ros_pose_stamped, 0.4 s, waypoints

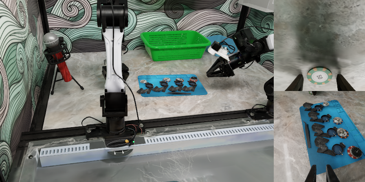R 203 -123 93, 28 76 -59, 93 -36 -1, 18. L 301 270 15, -1 0 -100, 25 -97 0, 56. Camera -662 364 557, 84 -17 -51, -18 -98 2
right_pose: {position: {x: 0.2029, y: -0.1228, z: 0.0925}, orientation: {x: -0.735, y: -0.502, z: -0.372, w: 0.263}}
right_gripper: {position: 0.0177}
left_pose: {position: {x: 0.3014, y: 0.2696, z: 0.0147}, orientation: {x: -0.992, y: -0.126, z: 0.003, w: 0.002}}
left_gripper: {position: 0.0556}

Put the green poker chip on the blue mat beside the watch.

right_pose: {position: {x: 0.2030, y: -0.1238, z: 0.0921}, orientation: {x: -0.735, y: -0.503, z: -0.371, w: 0.262}}
right_gripper: {position: 0.0171}
left_pose: {position: {x: 0.3007, y: 0.2707, z: 0.0107}, orientation: {x: -0.993, y: -0.121, z: 0.006, w: 0.003}}
left_gripper: {position: 0.0508}
